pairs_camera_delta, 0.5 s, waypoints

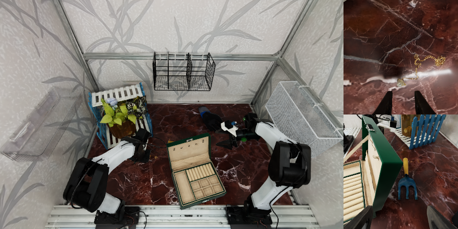R 246 124 840, -89 20 41, 14 -74 65, 75. L -162 246 888, 2 48 88, 99 12 -9, 32. Camera 883, 1 -65 -76

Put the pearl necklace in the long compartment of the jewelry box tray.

R: rotation rx=+0.0 ry=-0.1 rz=+0.1 grip=-1 | L: position x=-3 y=+13 z=+17 rotation rx=-1.2 ry=-8.8 rz=-10.2 grip=+1
